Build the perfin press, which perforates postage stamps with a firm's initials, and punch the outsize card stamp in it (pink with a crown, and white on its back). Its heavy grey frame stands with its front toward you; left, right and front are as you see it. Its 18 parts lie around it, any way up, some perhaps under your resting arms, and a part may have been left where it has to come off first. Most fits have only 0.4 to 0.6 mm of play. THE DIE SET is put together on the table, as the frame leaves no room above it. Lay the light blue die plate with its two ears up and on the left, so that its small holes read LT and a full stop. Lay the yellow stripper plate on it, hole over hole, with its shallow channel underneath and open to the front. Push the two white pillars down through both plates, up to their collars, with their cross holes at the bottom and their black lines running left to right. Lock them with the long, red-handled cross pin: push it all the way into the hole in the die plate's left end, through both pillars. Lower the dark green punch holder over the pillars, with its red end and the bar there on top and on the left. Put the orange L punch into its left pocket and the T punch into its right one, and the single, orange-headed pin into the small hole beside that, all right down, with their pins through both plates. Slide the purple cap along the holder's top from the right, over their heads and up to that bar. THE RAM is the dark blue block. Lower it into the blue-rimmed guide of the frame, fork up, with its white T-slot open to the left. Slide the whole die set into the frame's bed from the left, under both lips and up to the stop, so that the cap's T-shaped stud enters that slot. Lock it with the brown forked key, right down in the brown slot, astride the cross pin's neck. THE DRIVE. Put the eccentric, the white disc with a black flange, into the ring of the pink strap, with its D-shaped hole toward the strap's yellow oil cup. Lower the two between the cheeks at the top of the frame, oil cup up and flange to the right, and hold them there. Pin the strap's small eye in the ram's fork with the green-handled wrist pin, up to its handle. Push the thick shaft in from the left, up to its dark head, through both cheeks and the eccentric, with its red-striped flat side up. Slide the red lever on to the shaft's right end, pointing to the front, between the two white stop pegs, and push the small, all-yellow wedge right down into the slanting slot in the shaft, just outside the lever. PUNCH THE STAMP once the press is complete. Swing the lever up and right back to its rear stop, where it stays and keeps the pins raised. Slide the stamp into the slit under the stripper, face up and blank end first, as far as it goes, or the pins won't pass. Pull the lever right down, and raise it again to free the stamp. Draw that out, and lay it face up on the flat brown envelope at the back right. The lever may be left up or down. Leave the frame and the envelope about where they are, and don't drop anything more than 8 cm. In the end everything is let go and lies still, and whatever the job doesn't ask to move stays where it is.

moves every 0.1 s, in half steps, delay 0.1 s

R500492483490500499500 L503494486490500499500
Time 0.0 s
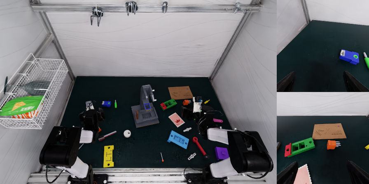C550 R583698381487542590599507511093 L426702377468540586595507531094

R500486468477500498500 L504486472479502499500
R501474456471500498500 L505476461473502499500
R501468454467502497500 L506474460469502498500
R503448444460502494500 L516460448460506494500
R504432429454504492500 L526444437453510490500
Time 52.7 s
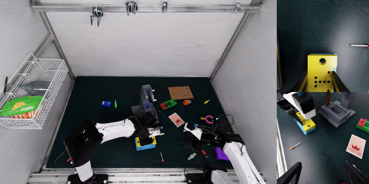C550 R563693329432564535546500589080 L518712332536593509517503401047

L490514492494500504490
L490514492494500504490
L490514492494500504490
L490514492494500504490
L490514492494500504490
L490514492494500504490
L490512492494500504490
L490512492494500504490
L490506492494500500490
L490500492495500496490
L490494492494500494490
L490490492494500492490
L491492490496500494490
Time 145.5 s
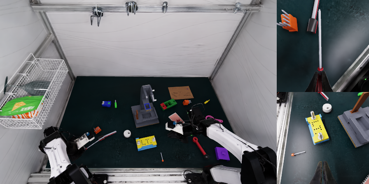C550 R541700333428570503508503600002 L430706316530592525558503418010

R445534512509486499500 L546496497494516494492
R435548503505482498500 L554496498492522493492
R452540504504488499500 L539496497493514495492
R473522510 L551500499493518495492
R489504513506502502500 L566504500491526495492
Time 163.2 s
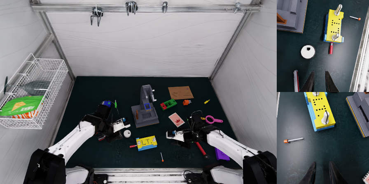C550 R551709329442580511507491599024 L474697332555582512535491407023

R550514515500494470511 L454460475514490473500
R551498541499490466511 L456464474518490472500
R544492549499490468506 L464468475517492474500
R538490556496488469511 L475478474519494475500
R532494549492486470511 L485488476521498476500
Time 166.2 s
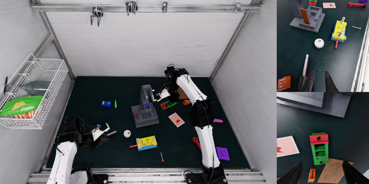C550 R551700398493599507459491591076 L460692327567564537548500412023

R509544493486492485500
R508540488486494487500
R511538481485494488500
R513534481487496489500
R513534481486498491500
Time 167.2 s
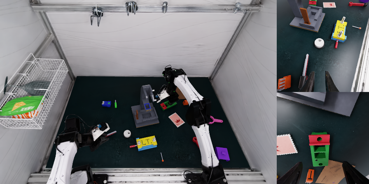C550 R551705399499600503455497589076 L460693327567564537548500412023

R502508494
hold
R497496501
R497492503
R496492505
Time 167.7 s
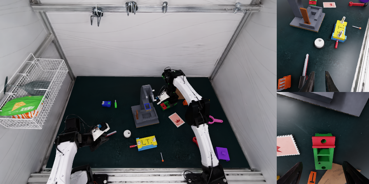C550 R552707397500600500455500589076 L460693327567564537548500412023

R498492506
R499496504
hold
hold
hold
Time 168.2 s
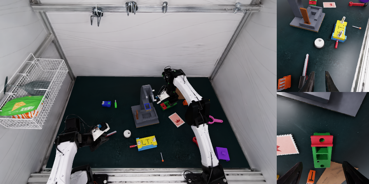C550 R552705398500600501455499589076 L460693327567564537548500412023

hold
R499520502501500503500
R499536504
R497530508
R493506519511498506500
R493498521513498507500
R495502513509500505500
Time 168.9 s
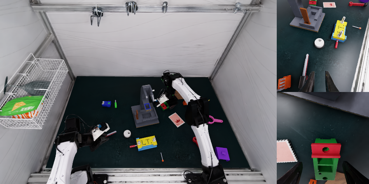C550 R552714397501600497455503589076 L460693327567564537548500412023

R496496511509500505500
R495490513511500506500
R495488513511500506500
R495486513511500506500
R495482515511500506500
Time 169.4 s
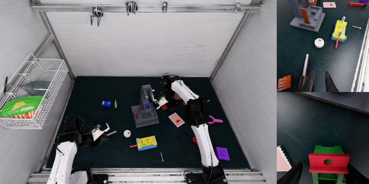C550 R552720396502600496455504589076 L460693327567564537548500412023

R495480513511500506500
R495476513511500506500
R496476511509500505500
R496476511509500505500
R496476511509500505500
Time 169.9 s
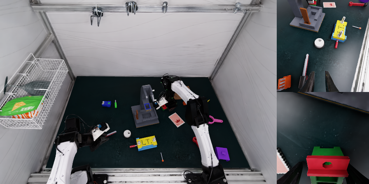C550 R552721396501600497455503589076 L460693327567564537548500412023

R497476509509500505500
R497476509507500505500
R497476509507500505500
R497478508506498502500
R498484506
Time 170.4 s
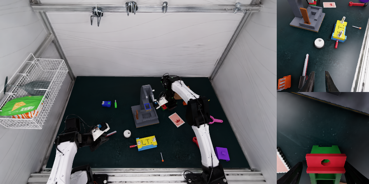C550 R552719397500600499455501589076 L460693327567564537548500412023

R499490504
hold
hold
hold
hold
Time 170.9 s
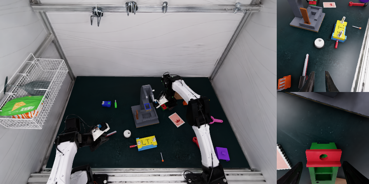C550 R552717397499600501454499589076 L460693327567564537548500412023

hold
R501504498
R501504496
R503506497
R503506497
R501506496
R502508494
R502510494
R502510494
R502510494
R502510494
R502510494
R501508496
R501504498
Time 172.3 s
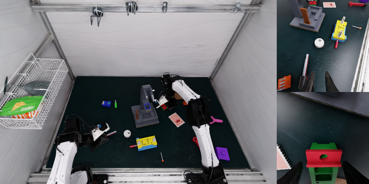C550 R552718397500600500454500589076 L460693327567564537548500412023

R501498504
hold
R499498502500502500460
R500498500500502500460
R500498500500502500478
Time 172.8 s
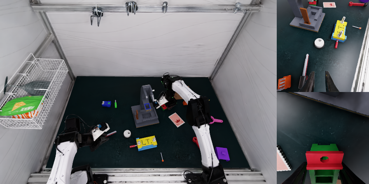C550 R552718397500600500454499589050 L460693327567564537548500412023

R500498500500500500487
R500498500500500500487
R500498500498500499487
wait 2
R501480498
R501462496
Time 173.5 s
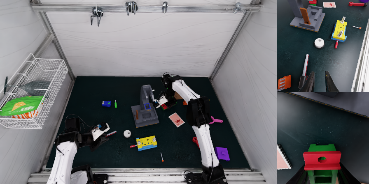C550 R552717397499600501454499589050 L460693327567564537548501412023

R501468498
R502486494
R504508489494500498490
R504514489492500497490
R503514491
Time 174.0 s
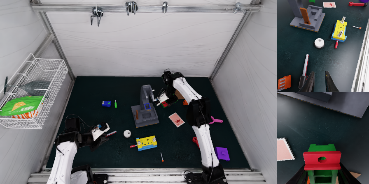C550 R551711398499600502454498589050 L460693327567564537548501412023

R503514492
R501512496
R501512496
R503512499
R501510498
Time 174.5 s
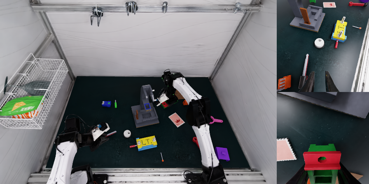C550 R552712397500600500454500589050 L460693327567564537548501412023

R500506500
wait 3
R535470516507506498490
R569438533515512495490
R581400522519516494490
R587370507522520493490
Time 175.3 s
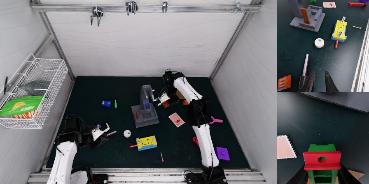C550 R556710399501600502457499590050 L460693327567564537548501412023

R561352464521516495490
R538336435520514496490
R516346406518510498490
R508366397516512497490
R502406397510510497490
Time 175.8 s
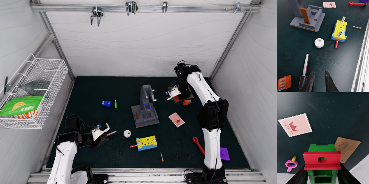C550 R567684389505599511466491594050 L460693327567564537548501412023

R499432404507510498490
R501446413507510498490
R502460439506508500490
R499464436508508501490
R497468429510508501490
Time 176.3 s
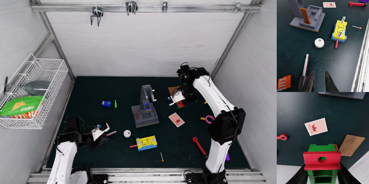C550 R567676373507599511470492595050 L460693327567564537548501412023

R494470413508508501490
R493466440512506502490
R493474442513508505490
R493488434509508503490
R489498416506510502490
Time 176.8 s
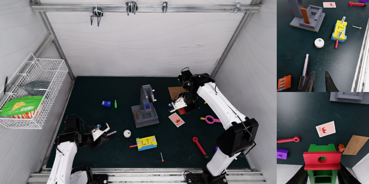C550 R566674357508599510473493596050 L460693327567564537548501412023

R489490441509508503490
R481496447511510506490
R472508446509512505490
R462518432507512505490
R470510453509512505490
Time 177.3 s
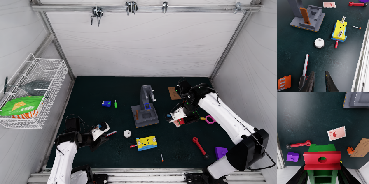C550 R561676343509599508474494596050 L460693327567564537548501412023

R459510471510512508490
R444516485507512509490
R426526482505510510490
R437522486503508510490
R434530490500510511490
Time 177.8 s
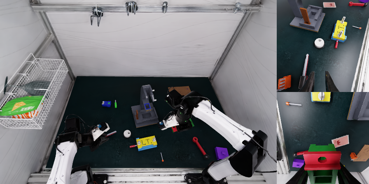C550 R552679337508599509477493597050 L460693327567564537548501412023

R429532492499508510490
R414538491499506510490
R430530495499506510490
R429526496500506513490
R425524495501508515490
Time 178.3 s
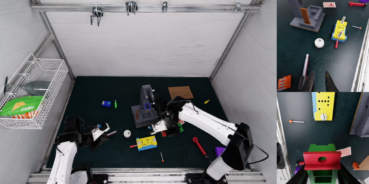C550 R541687334508600505478496597050 L460693327567564537548501412023

R415528494501506515490
R425522495501504515490
R435520498501506515490
R445514500501506515490
R446514496501506515490
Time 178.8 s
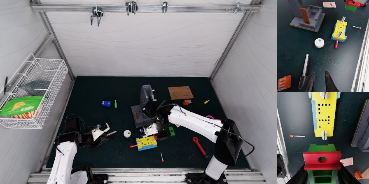C550 R530694332507600503480499598050 L460693327567564537548501412023

R451512495501504515490
R456508497502504513490
R463506498502502513490
R465506498500502511490
R467506497500502511490
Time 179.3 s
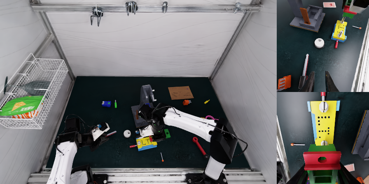C550 R525697331504600502481499598050 L460693327567564537548501412023

R467506497500502511490
R467504497500502511490
R471500498500502511490
R475498500500502511490
R478494501502502511490
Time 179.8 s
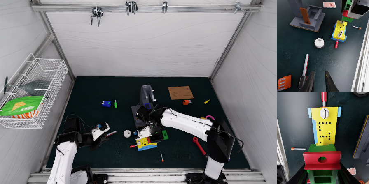C550 R522700330504600501482500598050 L460693327567564537548501412023

R480492502503500510490
R482492502503500510490
R483492500503500510490
R485492501501500509490
R489492500502500507490
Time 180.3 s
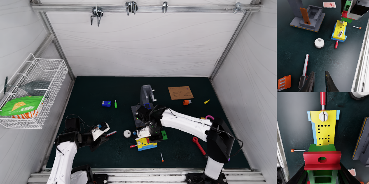C550 R521700330501600501482499598050 L460693327567564537548501412023

R494492500
R497492501
R499492502
R500492500
R500492500
R500494500
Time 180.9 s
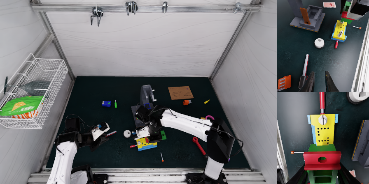C550 R520699330499600502482498598050 L460693327567564537548501412023

hold
hold
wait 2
R486502497
R470502496
R457504496
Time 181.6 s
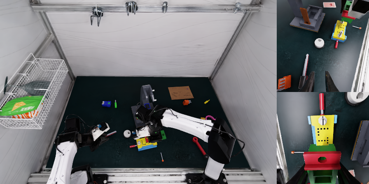C550 R518697330497600503482496598050 L460693327567564537548501412023

R460516494495500496490
R475528493493500491490
R486534493493500489490
R489532494494500492490
R489530494494500492490
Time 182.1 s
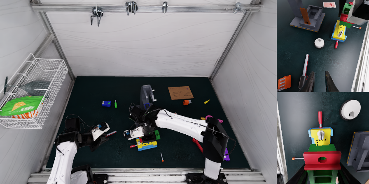C550 R511698329496600503480496598050 L460693327567564537548501412023

R488530498496500494490
R488530498496500494490
R492532497496500494490
R494534500496502494490
R496532501498502495490
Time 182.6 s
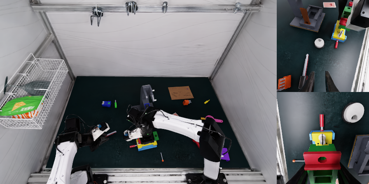C550 R509699329497600502480497598050 L460693327567564537548501412023

R497528501
R500526500
R502526501496500494490
R503526499496500494490
R503526499496500494490
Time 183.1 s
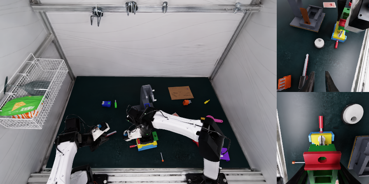C550 R508700329497600503481497598050 L460693327567564537548501412023

R503524499496500494490
R504516499
R504508499
hold
hold
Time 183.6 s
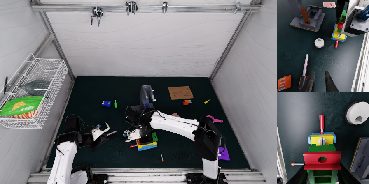C550 R508703329499600501481499598050 L460693327567564537548501412023

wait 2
R502504501501500496490
R504510501500500494490
R503508503
R503506503
R503498503
R502494505
R502494505
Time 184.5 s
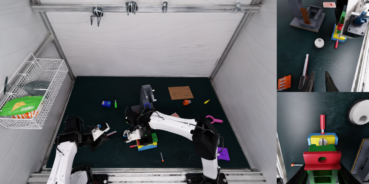C550 R509705329501600500481500598050 L460692327567564537548501412023

R502496505
R501494504
R501494504
R501496503
hold
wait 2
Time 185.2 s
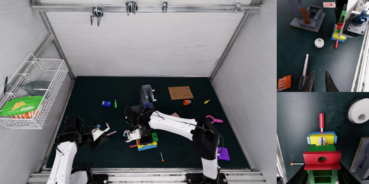C550 R509704329501600501481499598050 L460692327567564537548501412023

hold
R498500499
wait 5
R498502499
hold
R499504497
R498504499
R498506499
R499508497
R498510499
R498512499
R499516497
R501518498
R501516496
R503516497
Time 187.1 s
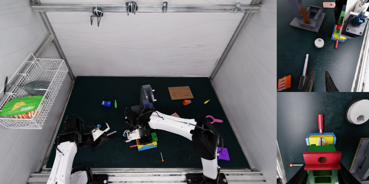C550 R508704329501600501481499598050 L460692327567564537548501412023

R503514497
R503514497
R503514497
R503514497
R503510497
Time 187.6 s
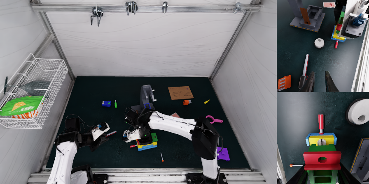C550 R509706329501600501481499598050 L460692327567564537548501412023

R501506498
hold
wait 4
R501506498
R501514498
R501518498
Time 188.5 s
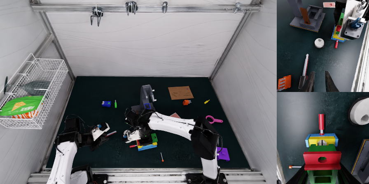C550 R509707329501600501481499598050 L460692327567564537548501412023

R500520500
R500518500
R500518500
R500514500
R500508500
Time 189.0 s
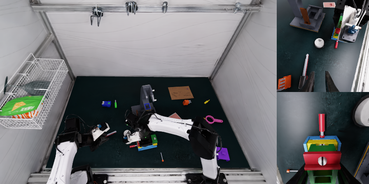C550 R509710329501600501481499598050 L460692327567564537548501412023

R500504500
R500504500
R500504500
R500504500
R500504500
R500504500
R500504500
R500504500
R500504500
R503504499
R503504499
R503504499
R503504499500498500514
R503504499498498499514
R501502498500498500511
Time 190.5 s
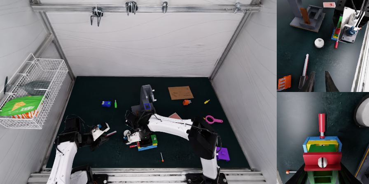C550 R509713328502600501481500598062 L460692327567564537548501412023

R495490502
R492484504
R494484504
R497452501501500503500
R500420500
R501418498502508501500
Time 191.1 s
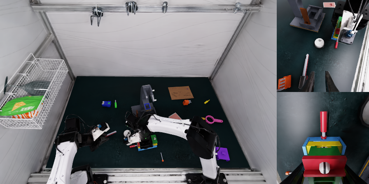C550 R509712329503600500481500598063 L460692327567564537548501412023

R506430496504518501500
R513450492504526499500
R515460493504532499500
R516460491508540501495
R519456488509548503495
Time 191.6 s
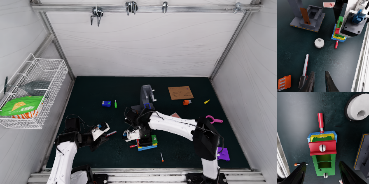C550 R509703328502600501493499600061 L460692327567564537548501412023

R524460481511554504493
R529468476511556504500
R534478476510558501495
R531482479511558504500
R529486483513560507494
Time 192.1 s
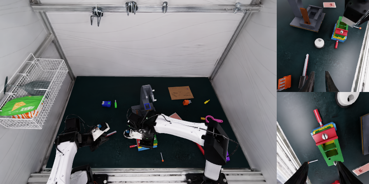C550 R513698323501600506523494597053 L460692327567564537548501412023

R529486485514560509500
R526488486513560511494
R523488489515560512500
R523492489515558512495
R523496489514558513500
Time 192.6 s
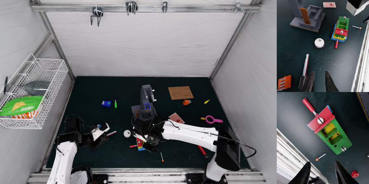C550 R519697318502600509550491586045 L460692327567564537548501412023

R525498490514558513495
R526498492514560515500
R523500495514558515494
R525502496516558516500
R522506497515558518495
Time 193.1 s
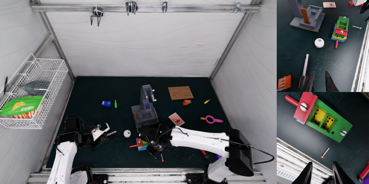C550 R526699314500599514577491563036 L460692327567564537548501412023

R522508497515558518500
R522510499515558518500
R521512501514558520500
R522516503513554517500
R520516505513550517500
